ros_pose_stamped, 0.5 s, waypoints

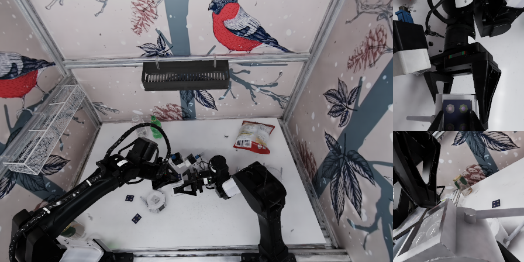R 256 34 145, -26 97 -1, 78 20 -59, 78. L 258 43 211, 18 -65 -74, -96 -26 -1, 27. Camera -97 -62 895, 65 2 -76, 0 -100 -3
right_pose: {position: {x: 0.2560, y: 0.0340, z: 0.1446}, orientation: {x: -0.586, y: -0.401, z: -0.235, w: 0.664}}
right_gripper: {position: 0.0777}
left_pose: {position: {x: 0.2578, y: 0.0428, z: 0.2108}, orientation: {x: 0.741, y: -0.567, z: 0.288, w: 0.217}}
left_gripper: {position: 0.0273}

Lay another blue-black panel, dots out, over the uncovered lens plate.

right_pose: {position: {x: 0.2561, y: 0.0340, z: 0.1446}, orientation: {x: -0.585, y: -0.401, z: -0.236, w: 0.664}}
right_gripper: {position: 0.0658}
left_pose: {position: {x: 0.2548, y: 0.0444, z: 0.2026}, orientation: {x: 0.744, y: -0.567, z: 0.278, w: 0.218}}
left_gripper: {position: 0.0224}
